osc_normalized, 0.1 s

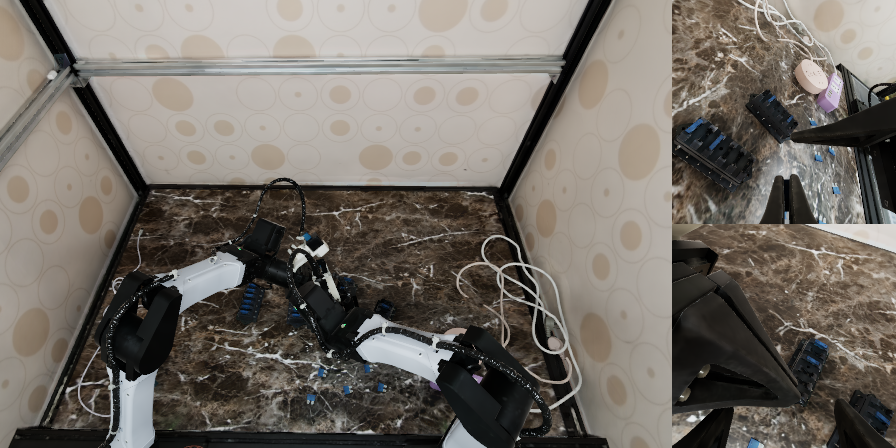R 323 -62 117, 75 6 -66, 20 -97 14, 75. L 343 -54 118, -16 -88 -45, -83 -13 55, 4. Camera -100 -74 929, 62 -1 -79, -2 -100 -1

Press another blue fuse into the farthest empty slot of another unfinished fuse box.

[-0.014, -0.003, -0.003, 0.000, 0.000, 0.000, -0.59, 0.004, 0.003, 0.005, 0.000, 0.000, 0.000, 1.00]
